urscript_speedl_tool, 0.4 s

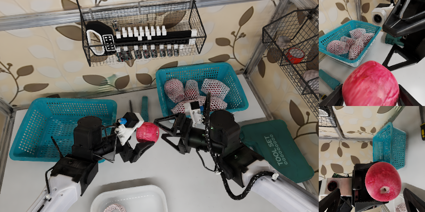R 7 555 263, -91 23 35, 23 97 -5, 93. L -48 582 262, 79 38 47, 52 -3 -85, 74. Camera 791, 0 85 53, 100 0 0

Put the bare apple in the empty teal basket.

speedl(in_tool([0.133, 0.053, -0.016, -0.60, 0.25, -0.88]), a=5) # right
rq_move(0) # right
speedl(in_tool([-0.069, -0.146, -0.178, 0.52, -0.32, -0.43]), a=5) # left
rq_move(74) # left
